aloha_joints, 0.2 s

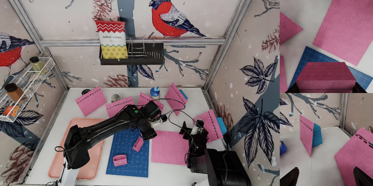R joints -2 88 9 67 8 5, 355 -341 113, 96 -17 -20, -19 -98 -7, 95. L joints -53 120 112 -61 1 14, 291 -89 145, 19 -28 -94, -92 -39 -7, 70. Camera -86 -64 875, 67 4 -74, 4 -100 -2
[-0.925, 2.101, 1.946, -1.060, 0.026, 0.252, 0.73, -0.038, 1.532, 0.165, 1.175, 0.134, 0.095, 1.00]

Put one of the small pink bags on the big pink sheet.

[-0.993, 2.159, 1.908, -0.969, 0.038, 0.184, 0.72, -0.038, 1.532, 0.165, 1.175, 0.134, 0.095, 1.00]
